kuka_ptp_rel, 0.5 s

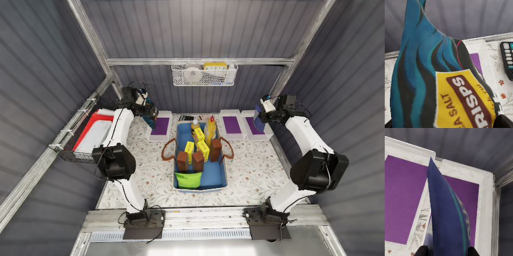R joints -12 102 94 -35 -7 -24, 495 -383 242, 73 -2 -68, 18 -96 21, 31. L joints 6 115 116 -46 7 13, 548 343 257, 71 -6 -70, -14 -99 -6, 78. Camera -50 61 797, 63 -1 -77, -2 -100 -1

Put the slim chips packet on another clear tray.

R: PTP_REL {A1 -0.37, A2 0.91, A3 0.33, A4 -0.04, A5 0.08, A6 0.13}
R: GRIP(23.0)
L: PTP_REL {A1 0.00, A2 0.00, A3 0.00, A4 0.00, A5 -0.19, A6 0.00}
L: GRIP(71.6)
